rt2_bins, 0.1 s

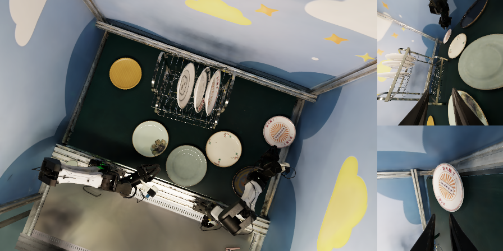R 416 -491 96, 81 -23 -54, -53 8 -84, 26. L 132 33 196, 70 -68 -21, -42 -16 -89, 42. Camera 292 -72 1457, 7 3 -100, 34 -94 0

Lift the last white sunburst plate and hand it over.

0 130 127 129 127 127 128 184 128 128 128 128 128 128 141
